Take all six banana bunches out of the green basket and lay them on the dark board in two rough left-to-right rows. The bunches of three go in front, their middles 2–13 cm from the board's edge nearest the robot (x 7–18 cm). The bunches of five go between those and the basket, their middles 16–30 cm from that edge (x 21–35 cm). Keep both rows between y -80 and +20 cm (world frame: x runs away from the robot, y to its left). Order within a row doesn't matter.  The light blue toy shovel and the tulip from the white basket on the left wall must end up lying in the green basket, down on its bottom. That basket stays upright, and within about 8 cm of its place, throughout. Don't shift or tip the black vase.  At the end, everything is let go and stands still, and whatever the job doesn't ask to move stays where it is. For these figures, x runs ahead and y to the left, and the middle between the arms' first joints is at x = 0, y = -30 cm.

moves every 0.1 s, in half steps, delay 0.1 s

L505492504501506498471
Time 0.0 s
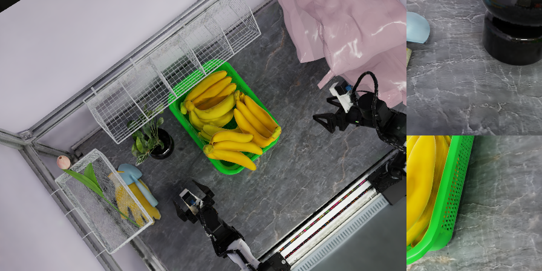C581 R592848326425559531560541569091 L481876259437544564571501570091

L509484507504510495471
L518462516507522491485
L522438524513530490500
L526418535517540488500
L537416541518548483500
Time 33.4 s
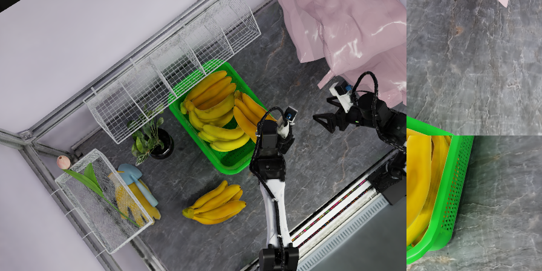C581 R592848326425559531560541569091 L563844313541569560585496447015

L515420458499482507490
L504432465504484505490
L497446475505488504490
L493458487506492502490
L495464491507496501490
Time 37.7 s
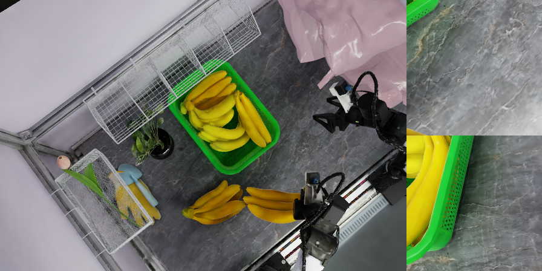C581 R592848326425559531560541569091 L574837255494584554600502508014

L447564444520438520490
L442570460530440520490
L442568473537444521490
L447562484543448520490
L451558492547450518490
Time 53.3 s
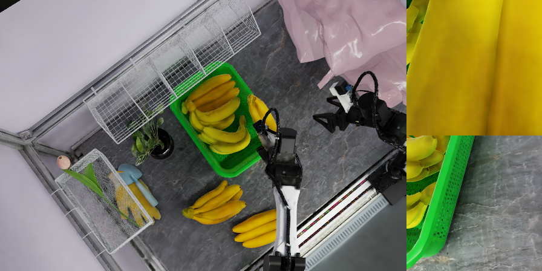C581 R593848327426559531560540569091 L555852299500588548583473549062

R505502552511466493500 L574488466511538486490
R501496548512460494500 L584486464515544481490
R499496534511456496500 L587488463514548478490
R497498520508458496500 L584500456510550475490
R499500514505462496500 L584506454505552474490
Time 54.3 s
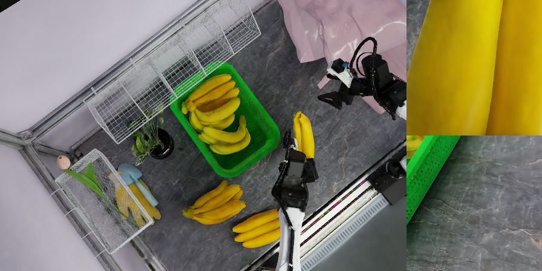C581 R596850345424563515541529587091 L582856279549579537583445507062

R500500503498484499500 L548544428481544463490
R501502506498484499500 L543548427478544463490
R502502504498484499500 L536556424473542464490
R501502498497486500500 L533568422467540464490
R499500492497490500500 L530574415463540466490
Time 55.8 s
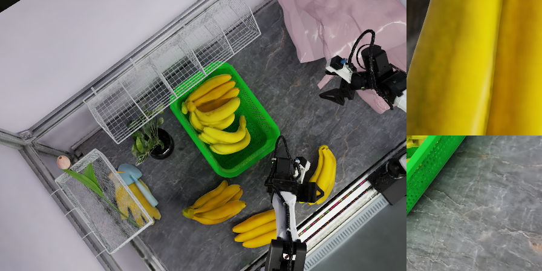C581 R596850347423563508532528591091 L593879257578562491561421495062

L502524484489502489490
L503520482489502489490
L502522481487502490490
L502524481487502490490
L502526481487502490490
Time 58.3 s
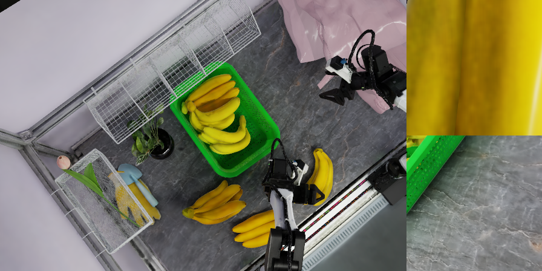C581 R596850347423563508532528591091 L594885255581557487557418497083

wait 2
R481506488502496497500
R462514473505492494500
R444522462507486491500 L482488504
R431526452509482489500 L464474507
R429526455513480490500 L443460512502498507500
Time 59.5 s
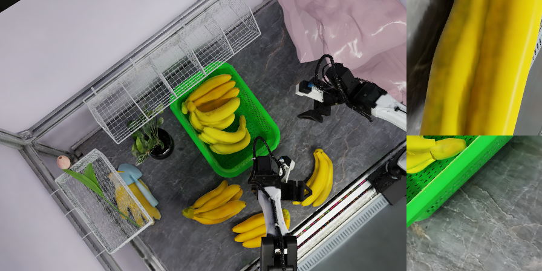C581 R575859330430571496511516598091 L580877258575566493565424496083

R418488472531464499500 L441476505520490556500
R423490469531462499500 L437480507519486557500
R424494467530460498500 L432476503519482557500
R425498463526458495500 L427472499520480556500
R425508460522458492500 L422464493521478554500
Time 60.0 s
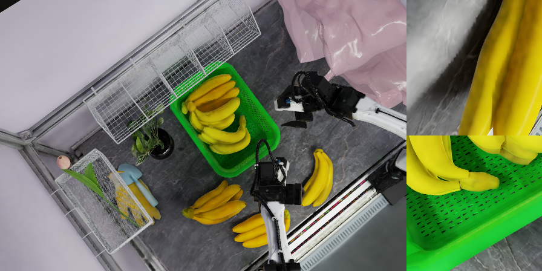C581 R558859324432573490486500599091 L570871258553585507585448492083

R427516457519458489500 L420462486521476554500
R439524458513462487500 L413458481521472554500
R451528459507464485500 L407456479521470552500
R464528465501472486500 L404452477522468550500
R474526468498476486500 L406452475522468547500
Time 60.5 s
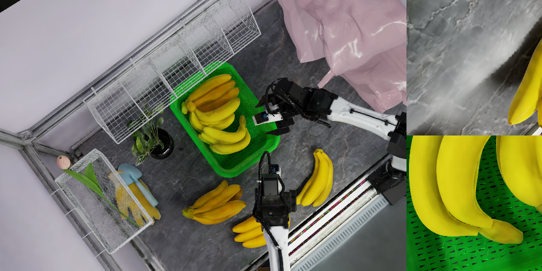C581 R544863318439577482464494593091 L557862255526593526596474497083

R488518470496482489500 L429466481515474537500
R490512470495484491500 L435468483513476533500
R492508471493486492500 L441472485511478529500
R489506471492488494500 L443468486515480527500
R491508473492488494500 L447466487516482525500
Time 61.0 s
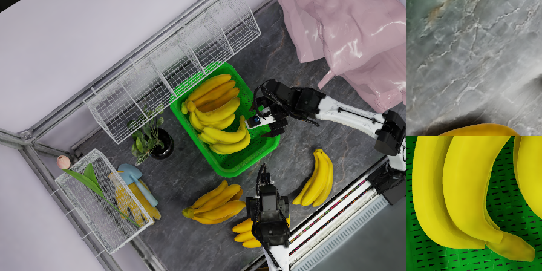C581 R542867317445580478458496591091 L547856252508594534599490505083

R492508474492490494500 L455468490514484521500
R494504475492490494500 L461476492511486519500
R494502475492490497500 L465478496509488517500
R492504474491490495500 L471480498511490516500
R491508473491490495500 L477482500510492513500
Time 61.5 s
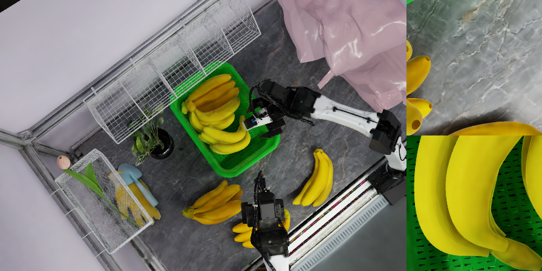C581 R540869316447581475456499590091 L543853249500593537599495510083

R489512471491490493500 L480482503510492513500
R490512470489490491500 L482486504510494510500
R494508472491490493500 L484486505510494510500
R500502474491492495500 L484486505508494509500
R503498477492492497500 L486488505508494509500
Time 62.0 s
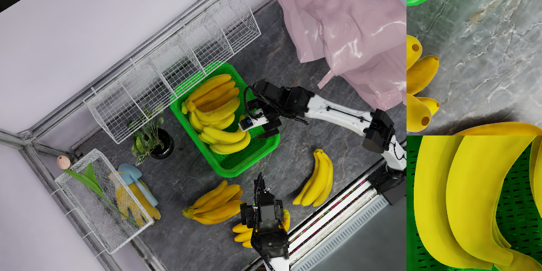C581 R538871315450582471454503589091 L542852249498592539599498511083

R503496477494494498500 L489492507506496505500
R502496478494494498500 L494496508505498504500
R500496480496494499500 L498498506
R499496482496494499500
R498498486
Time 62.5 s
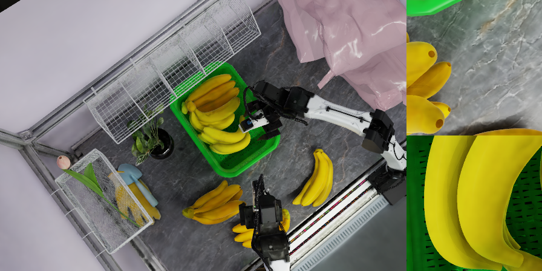C581 R539870313451581469452505588091 L540851250494591541599501513083

R499500494
R501504498
R500504500
hold
hold
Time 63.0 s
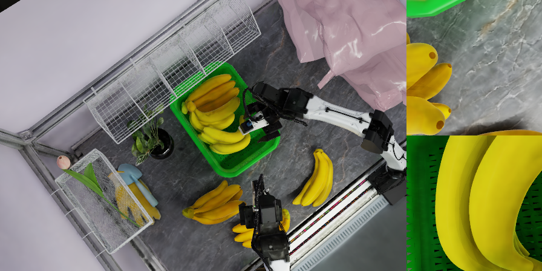C581 R539871312452581467451506587091 L540851250494591541599501513083

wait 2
R489516494
R480532487
R470546480503500500500
R466556476
R468554483
R472548491504506501500
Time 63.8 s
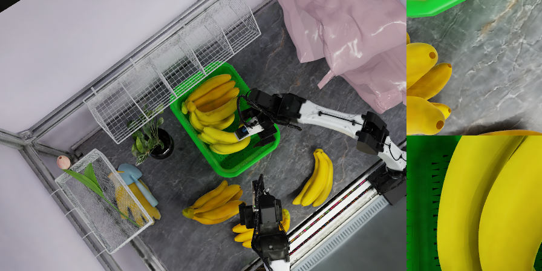C581 R534878306453581465448507585091 L540851250494591541599501513083

R476540499506508499500
R480534503506508499500
R483534502506506499500
R485530503506506499500
R486524505504506501500
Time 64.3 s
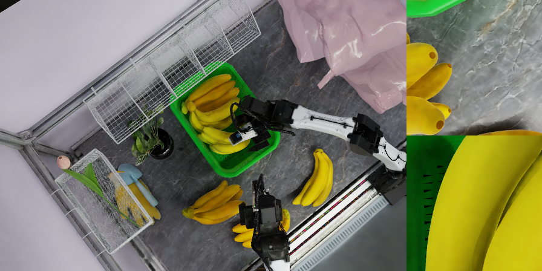C581 R531884304453581466449507586091 L540851250494591541599501513083

R488520503504506501500
R488520503504504501500
R489522504504504498500
R490524503504504498500
R488520503506506499500
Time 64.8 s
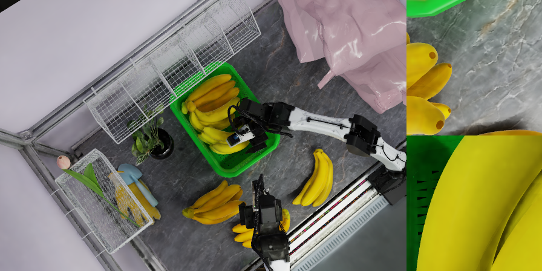C581 R529887304453581466449507586091 L540851250494591541599501513083

R491510505504506501500
R491506505504506501500
R494506508504504501500
R495506509504504501500
R495506509504504501500
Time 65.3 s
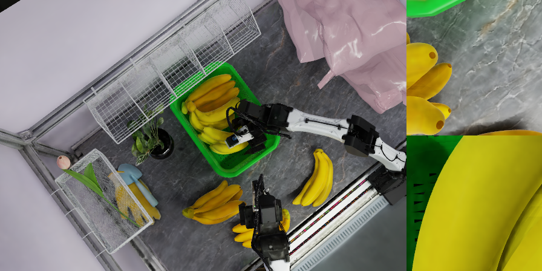C581 R529888303453581466449507586091 L540851250494591541599501513083

R495506509504504501500
R497506508
R499506504
R502506504
R503506500
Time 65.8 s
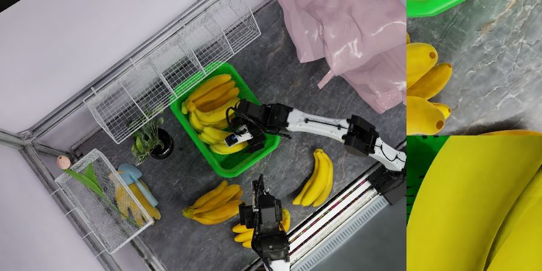C581 R528888304451582468451504587091 L540851250494591541599501513083

R503506500
R504506498
R504506498
R504504498
hold
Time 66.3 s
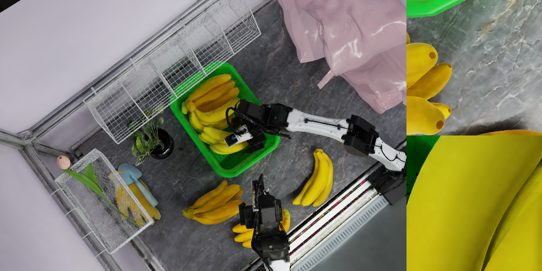C581 R528888304452582469451505587091 L540851250494591541599501513083

hold
hold
hold
R500498500500500500460
R500498500500500500460
R500498500500500500460
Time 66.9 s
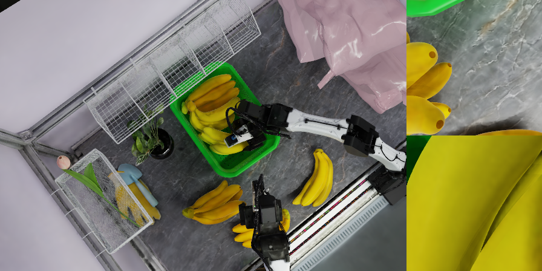C581 R528889304452582469451505587069 L540851250494591541599501513083

R500498500500500500460
R500498500500500500460
R500498500500500500460
R500474500
R501450498
R514408498503496502490
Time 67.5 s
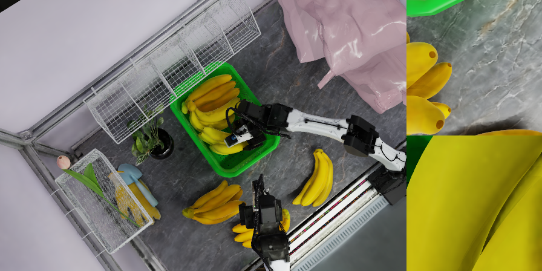C581 R529888304453583468451506587069 L540851250494591541599501513083

R524368498505492509490
R538340499509488515490
R530352503509490517460
R535340504512488524460
R533364503511488521460
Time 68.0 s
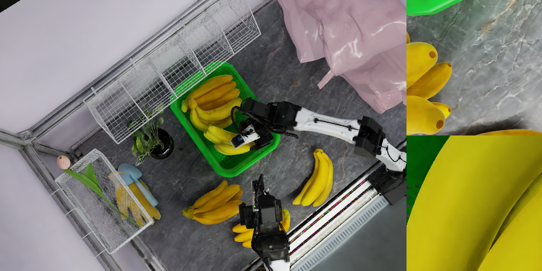C581 R534872302454583468447503585064 L540851250494591541599501513083

R539384502509488517490
R529414505506492512490
R522438504503494510490
R512454504501496508490
R508456503503498510490
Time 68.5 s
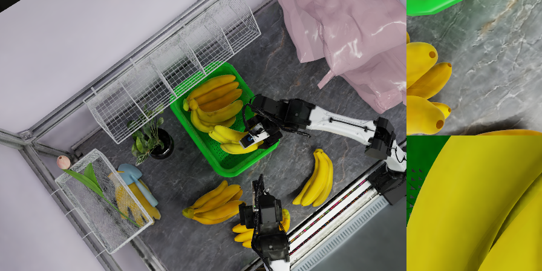C581 R538863302453582469443499582064 L540851250494591541599501513083

R505454504501498511490
R505454504501498511490
R505456504501498511490
R502464501501498508490
R501478498
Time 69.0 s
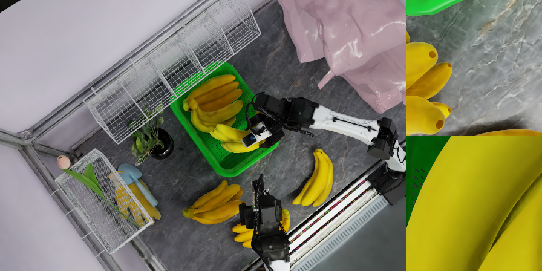C581 R538858303450581470443495582064 L540851250494591541599501513083

R498496496
R497504498
R496504499
R496502499
R496502499
R496502499
R496504502
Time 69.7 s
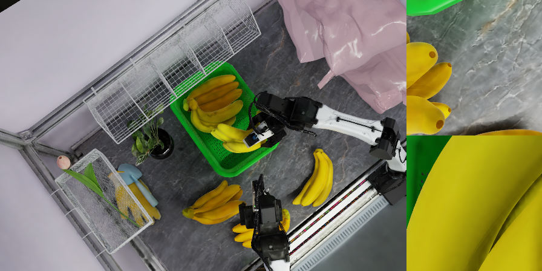C581 R539857303449580469443496582064 L540851250494591541599501513083

R498506503
R499508502
R498508499
R498508499
R499508502
R499510502
R500508500
R500508500
R500504500
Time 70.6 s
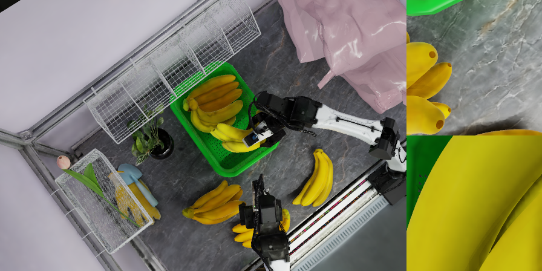C581 R538857303449580469443495582064 L540851250494591541599501513083

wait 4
R521500489504494498490
R542498475507488498490
R567496463511482496490
R580474456516476499490
R583452455518470506490
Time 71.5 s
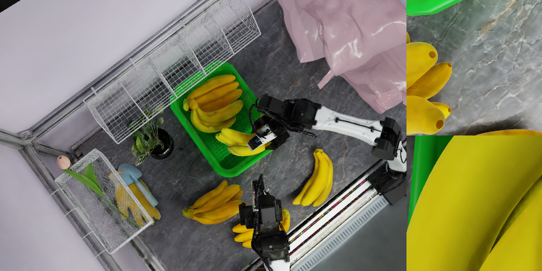C581 R546863299457584466438500578064 L540851250494591541599501513083

R586452458521468506490
R593470465520466503490
R599488470520464497490
R600500479519460495490
R601504484519458492490
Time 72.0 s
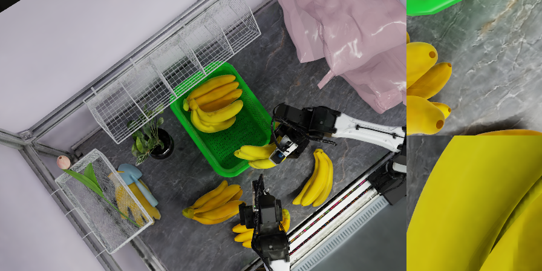C581 R561859292464586464423493563064 L540851250494591541599501513083

R600510494519454492490
R602516503517452491490
R595530515519450489490
R586542529520448487490
R561554542520452487490
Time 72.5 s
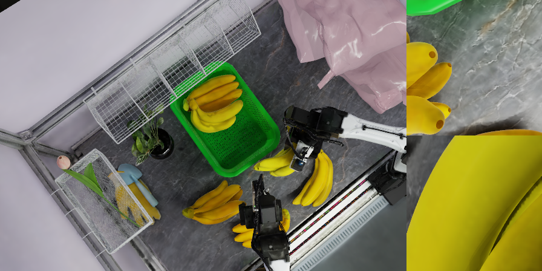C581 R575864292477590464408492538064 L540851250494591541599501513083

R541564549518456486490
R526574545514466485490
R518574539511472486490
R516542525509480492490
R511530519509486495490
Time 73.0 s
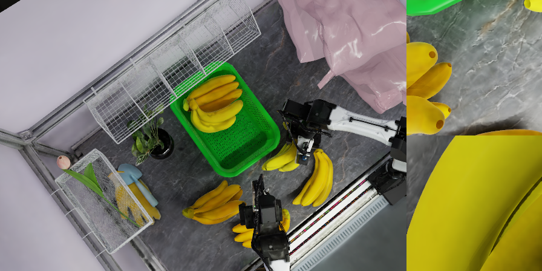C581 R578877300489593466402496519063 L540851250494591541599501513083

R511528516508490496490
R513526513506494495490
R515532509505494494490
R519534507505496491490
R522530504503498490490
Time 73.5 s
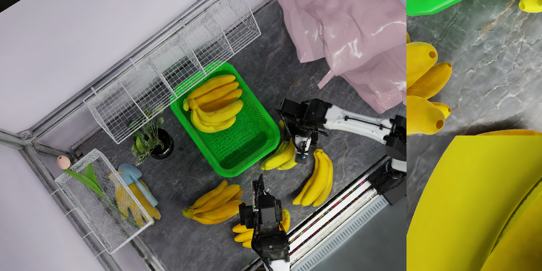C581 R576880301488594468401493515063 L540851250494591541599501513083

R525530504503498490490
R525528504503498490490
R525524504503498490490
R525526504503500490490
R526528502502500491490
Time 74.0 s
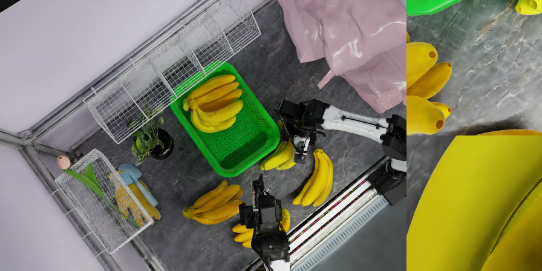C581 R575883302488594469401493514063 L540851250494591541599501513083

R527532501501500488490
R524530501500500490490
R523524503502500491490
R524520501502500491490
R526514500502500491490
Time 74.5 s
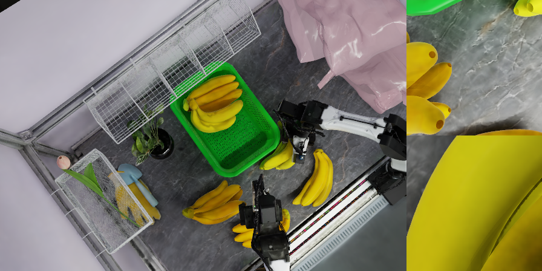C581 R576886302488594469401493514063 L540851250494591541599501513083

R526512500500500490490
R526510500501500488490
R526510500501500488490
R524510498500500490490
R522508497500500490490
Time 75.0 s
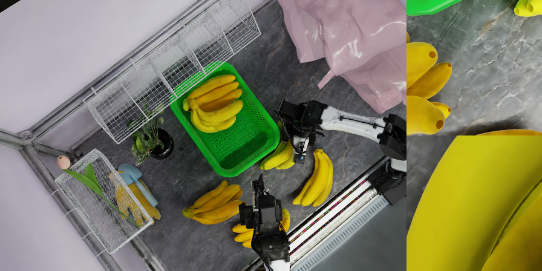C581 R577887302490595469401494514063 L540851250494591541599501513083

R517502498501500493490
R508498499
R508500499
R508500499
R508500499
R508500499
R508500499
R508500499
R507498498
R507498498
R507498498
R506498499
R506498499
R506498499
R504498498
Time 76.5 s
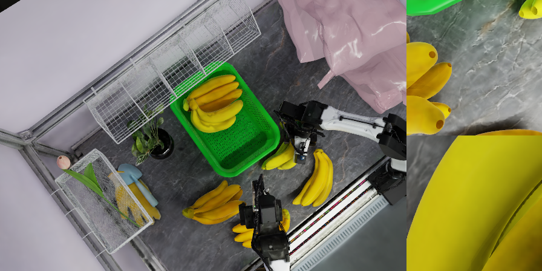C581 R578887302492595469401496515063 L540851250494591541599501513083

hold
hold
hold
hold
hold
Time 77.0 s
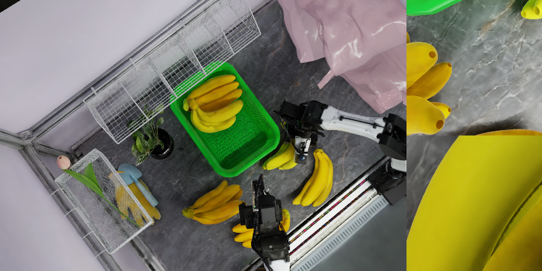C581 R579887302493595469401497515063 L540851250494591541599501513083

hold
R497500500499500502525 L484500488506494502500
R497500500499500502525 L468500476510490503500
R496500502500500503521 L454500465516486505500
R483500502501498508500 L450494466521488506500
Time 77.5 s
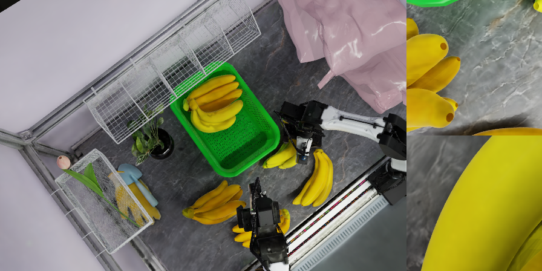C581 R581887302496595469401501515086 L536852246491590542598501519083

R483478509500500510500 L458492475521492506500
R485456519500500510500 L465492483518496506500
R482428527504500511500 L476494492515500507500
R476404532509502515500 L482494497514502505500
R476394532511504516500 L486494499512502504500
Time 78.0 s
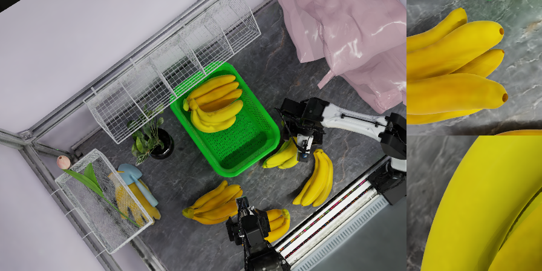C581 R580881305495595470401500515086 L529851240485586549596502527083

R471394528517508521500 L486494499510502503500
R466398527523512523500 L487494500509502505500
R464416523526514522500 L490494500509502505500
R455416526529516525500 L490494500509502505500
R445412526532518527500 L488494499509500505500
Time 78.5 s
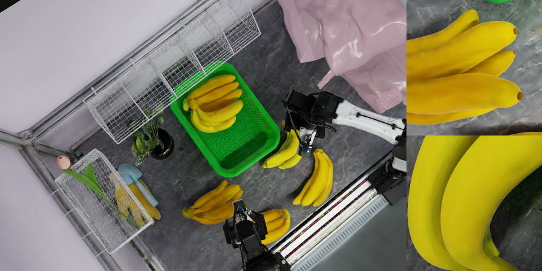C581 R577865310485597482403488519086 L526851238484585551596502528083

R447422522528516526500 L490494500509500505500
R438426525532520530500 L490496500509500505500
R428432531537524531500 L487494500510500503500
R407440535543528536500 L489494501510500503500
R395446538545530540500 L494494505508502503500
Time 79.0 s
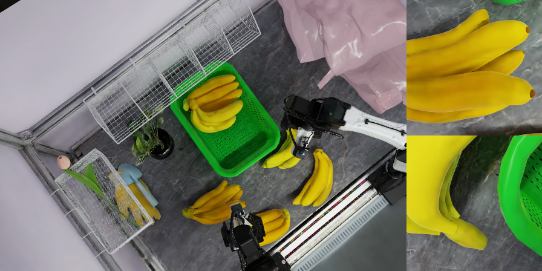C581 R570856312476597502406476524086 L524851237482583552595502531083

R390462541547534541500 L499494507508504503500
R383474544547536541500 L498494509505504504500
R377490544545538540500 L498494509505504504500
R376506543545538537500 L497494508505504504500
R383508541540536536500 L498496506506504502500
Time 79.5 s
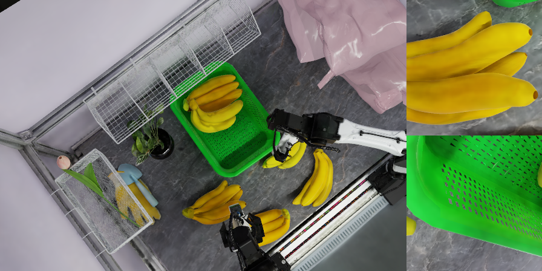C581 R556856315468590531414459530086 L524851237482582553595502530083

R391500540537534537500 L499498504
R414482532526524535500
R422478529522520534500
R426480524520518530500
R425486518518518529500
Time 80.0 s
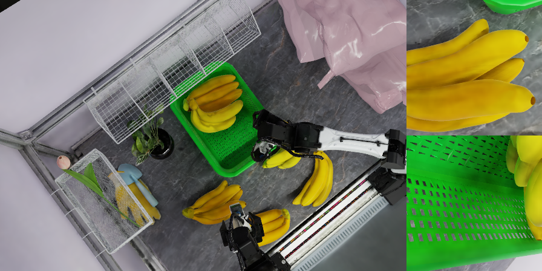C581 R547860320467581549421448533086 L524851238482581556596502528083

R427494512518516526500
R437494510516514525500
R441488510513512525500
R446482511510508526500
R447482510510508526500
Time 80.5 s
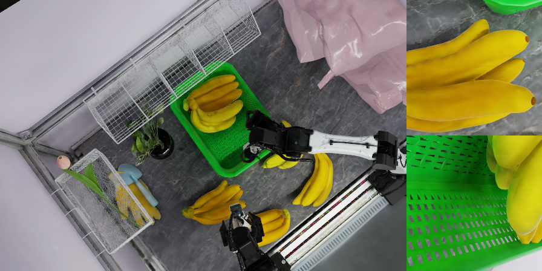C581 R542862321468577556424444534086 L524851238482581556596502529083

R445484508512508524500
R444490507510508523500
R442492506510508523500
R448490505508508522500
R454484505507506523500
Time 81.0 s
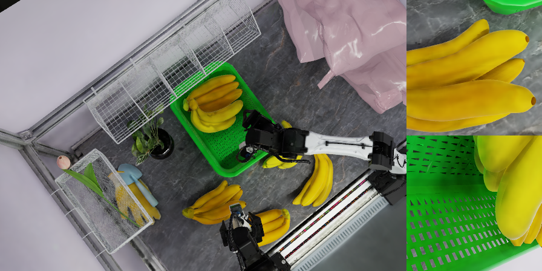C581 R540864321469574560426442534086 L524851238482581556596502529083

R458482503506504522500
R460482502506504522500
R460482502504504521500
R462484501504504521500
R464486500504502518500
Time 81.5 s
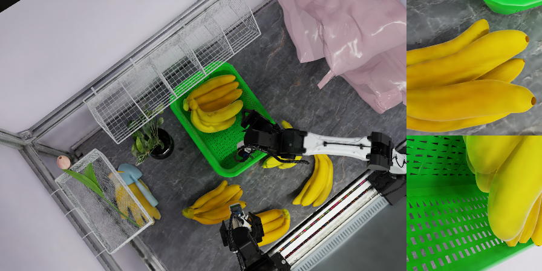C581 R538863322467572561429439534086 L524851238482581556596502529083

R472490501502502514500
R480492503503500510500
R488492503501500506500
R496496502
hold
